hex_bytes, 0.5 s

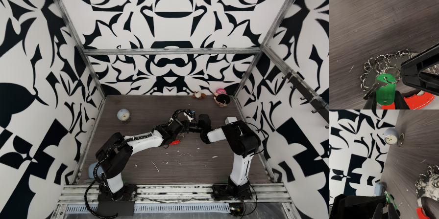R 73 754 475, -97 13 22, 18 94 27, 9. L 31 775 450, 6 74 67, 94 19 -29, 20. Camera 885, 0 78 62, 100 -1 0

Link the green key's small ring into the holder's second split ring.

80880D835800800800E85800800800800800800E6A
